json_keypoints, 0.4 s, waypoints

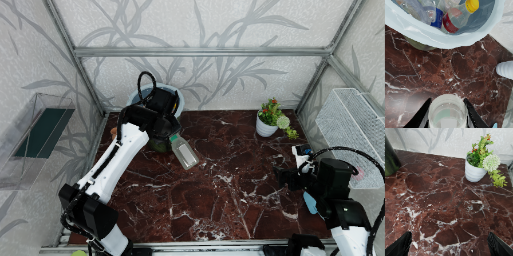R 247 -282 237, 82 18 -54, 21 -98 0, 90. L 372 135 288, 52 -16 -84, 39 -83 40, 39. Camera -109 60 886, 64 -1 -77, -1 -100 0
{"right": {"points": [148.5, -304.1, 301.9, 235.3, -228.6, 236.9, 259.0, -336.3, 237.0]}, "left": {"points": [308.6, 153.8, 388.9, 383.1, 110.5, 300.4, 359.9, 159.1, 276.6]}}

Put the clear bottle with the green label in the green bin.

{"right": {"points": [148.4, -304.1, 301.7, 235.0, -228.2, 236.7, 258.8, -336.8, 236.7]}, "left": {"points": [354.7, 177.6, 472.7, 446.5, 140.2, 404.4, 445.2, 158.2, 395.7]}}
